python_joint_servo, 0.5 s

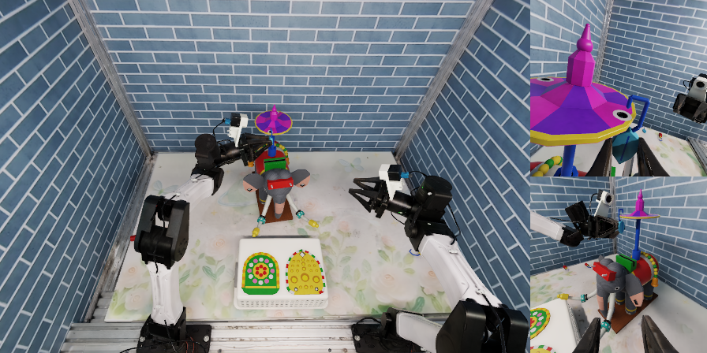R joints -10 68 46 13 -70 -9, 325 -206 301, 51 86 -6, 86 -51 0, 37. L joints -13 116 85 52 61 -32, 475 44 333, 24 -96 16, -95 -20 24, 23. Camera -123 63 882, 64 -2 -77, -1 -100 1
right.servo_j([-0.173, 1.189, 0.797, 0.222, -1.222, -0.150])
right.gripper.move(0.037)
left.servo_j([-0.220, 2.026, 1.480, 0.905, 1.068, -0.566])
left.gripper.move(0.023)

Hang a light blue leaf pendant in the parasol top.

left.servo_j([-0.216, 2.025, 1.478, 0.897, 1.064, -0.557])
left.gripper.move(0.018)
